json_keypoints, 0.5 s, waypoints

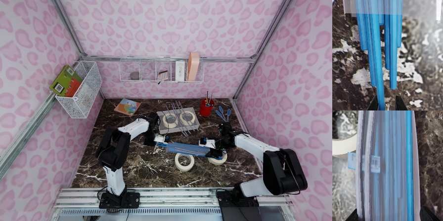R 249 -187 59, 8 50 -86, 99 -16 0, 63. L 304 142 45, -3 -14 -99, -99 16 0, 18. Camera -104 70 871, 64 -1 -77, -1 -100 0
{"right": {"points": [239.2, -247.2, 162.1, 207.9, -180.4, 58.6, 290.3, -193.7, 58.8]}, "left": {"points": [307.4, 159.6, 163.8, 285.3, 145.3, 45.2, 322.7, 139.1, 45.0]}}

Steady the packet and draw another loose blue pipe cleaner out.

{"right": {"points": [240.1, -245.9, 162.9, 211.5, -181.1, 58.8, 286.7, -193.0, 58.6]}, "left": {"points": [312.6, 158.6, 164.8, 299.1, 142.8, 46.2, 318.8, 139.5, 46.1]}}
